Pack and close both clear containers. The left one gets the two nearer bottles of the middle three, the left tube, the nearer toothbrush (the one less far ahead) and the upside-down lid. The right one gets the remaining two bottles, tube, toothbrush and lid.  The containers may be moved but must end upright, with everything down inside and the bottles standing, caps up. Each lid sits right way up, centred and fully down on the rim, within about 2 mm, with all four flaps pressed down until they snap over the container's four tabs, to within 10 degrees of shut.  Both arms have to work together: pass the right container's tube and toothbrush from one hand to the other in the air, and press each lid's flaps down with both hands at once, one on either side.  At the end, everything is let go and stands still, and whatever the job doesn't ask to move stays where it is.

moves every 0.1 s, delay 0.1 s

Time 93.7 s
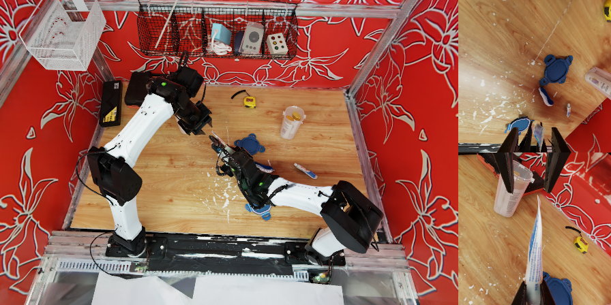C561 R497691360463537585573455552014 L482677370538591514571461558029

L509507501501504505500
L506514503499502504500
L503516503499500504500
L503518503498500504500
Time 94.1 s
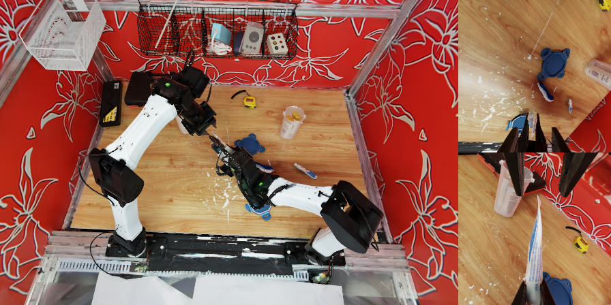C561 R497691360462537585572455552014 L485675368538591515574460554029

L504519501498500504500
L504516502498500503500
L502514503
L500512505
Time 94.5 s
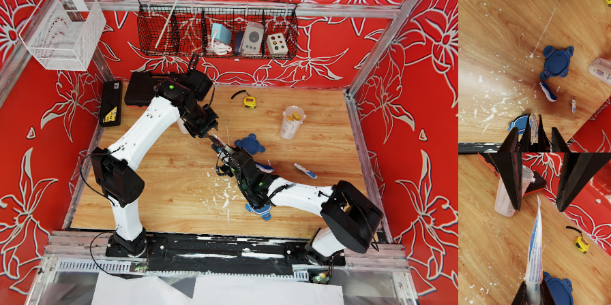C561 R497691360462538585572455552014 L486678367537592513576462553029

L500511505
L499511505
L499510505
L499510505
L499510504
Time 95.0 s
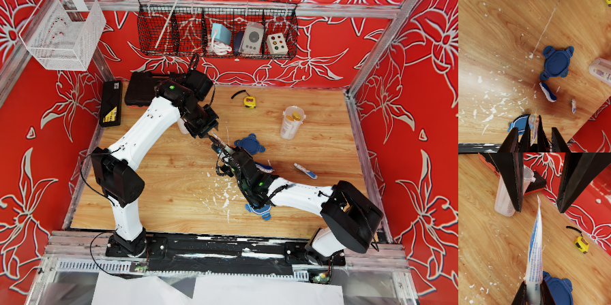C561 R497691360462538585572455552014 L486678367536592514576462553029

L500509504
L500505503
L500502501
hold
